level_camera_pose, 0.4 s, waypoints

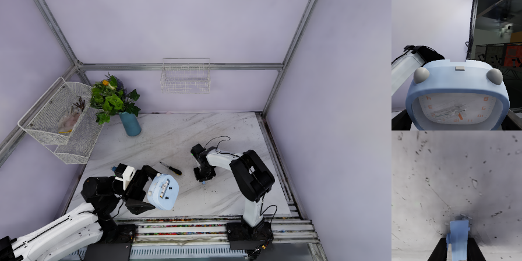R 41 868 367, -10 99 -4, 95 11 28, 19. L -115 514 180, 93 -29 -22, -26 -9 -96, 90. Camera 882, 0 77 63, 100 0 0
R510717342490599496595511528019 L471629295593471478474491404090

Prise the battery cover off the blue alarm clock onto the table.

R511717341490599495596511527016 L471629295593471478474492404070
